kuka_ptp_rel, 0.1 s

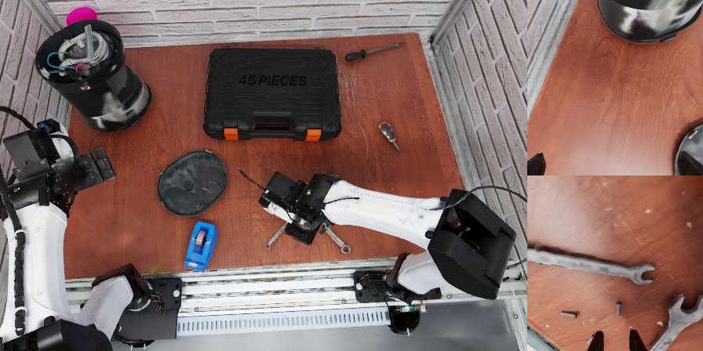R joints 56 92 53 -50 0 -4, 144 -90 43, -1 0 -100, 87 -50 -1, 18. L joints 21 61 48 -42 1 0, 269 404 165, 53 18 -83, 34 -94 1, 94. Camera -21 19 856, 35 -2 -94, -4 -100 1

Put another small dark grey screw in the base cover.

R: PTP_REL {A1 -0.04, A2 0.20, A3 0.02, A4 0.25, A5 0.00, A6 -0.04}
R: GRIP(18.9)
